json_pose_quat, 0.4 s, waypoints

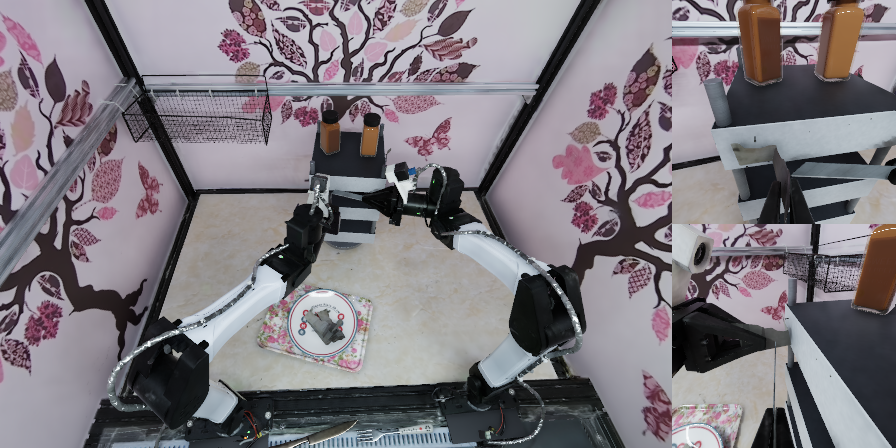R 407 -57 316, 30 95 -8, 95 -31 -2, 2. L 412 46 322, 94 -31 -11, -32 -95 0, 6. Camera -112 80 870, 62 -7 -78, -9 -100 2
{"right": {"position": [0.407, -0.057, 0.316], "rotation": [0.405, -0.597, -0.428, -0.545], "gripper": 0.002}, "left": {"position": [0.412, 0.046, 0.322], "rotation": [0.106, 0.736, -0.121, 0.658], "gripper": 0.006}}

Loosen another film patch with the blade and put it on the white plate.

{"right": {"position": [0.386, -0.125, 0.325], "rotation": [0.406, -0.597, -0.427, -0.545], "gripper": 0.000}, "left": {"position": [0.392, 0.055, 0.319], "rotation": [0.103, 0.739, -0.119, 0.654], "gripper": 0.000}}
